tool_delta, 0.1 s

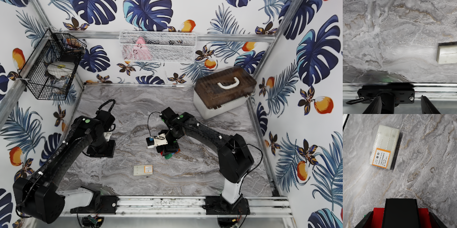R -24 827 362, -43 89 -14, -31 0 95, 63. L -271 775 303, -2 100 -5, 100 2 -1, 49. Camera 946, 2 82 57, 100 -2 0

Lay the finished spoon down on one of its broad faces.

R489510519498474509487 L500500500500500500501
